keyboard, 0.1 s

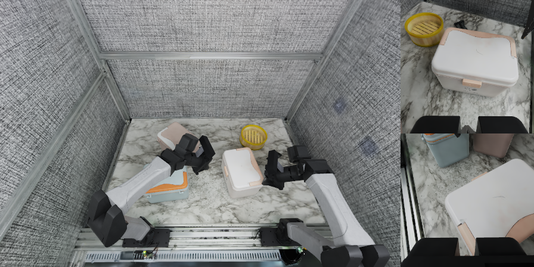R 284 719 303, -65 73 20, 34 5 94, 0. L 30 708 372, 74 63 24, 34 -4 -94, 0. Camera 900, 0 77 63, 100 0 0

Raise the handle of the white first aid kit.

R> d1 f4 s4 L> a13 r3 s1 q1
